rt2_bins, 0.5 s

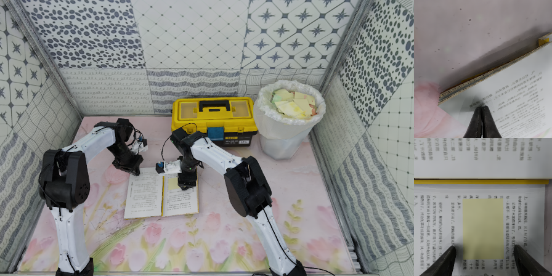R 367 27 36, -3 24 -97, 100 8 -1, 70. L 396 218 38, -9 -20 -98, -36 -91 22, 0. Camera -111 -64 884, 63 0 -78, 0 -100 0

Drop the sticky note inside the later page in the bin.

0 129 128 129 128 128 128 136 128 128 128 128 128 128 255
